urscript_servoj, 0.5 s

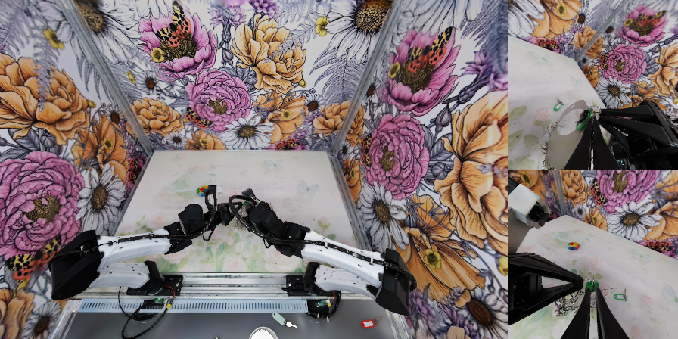R joints 61 58 41 -12 28 9, 226 -57 224, 79 45 -41, 53 -85 9, 9. L joints -54 72 29 38 2 -45, 231 -20 218, 56 -82 -11, -54 -46 70, 2. Camera -149 -83 875, 65 1 -76, 0 -100 0
servoj([1.0697, 1.0109, 0.7217, -0.2103, 0.4959, 0.1571]) # right
rq_move(232) # right
servoj([-0.9346, 1.2631, 0.5035, 0.6552, 0.0333, -0.7848]) # left
rq_move(250) # left

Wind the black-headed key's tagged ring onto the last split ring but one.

servoj([1.0426, 1.0303, 0.7037, -0.0978, 0.4649, 0.1144]) # right
rq_move(233) # right
servoj([-0.9303, 1.2539, 0.5105, 0.6316, 0.0440, -0.8659]) # left
rq_move(255) # left
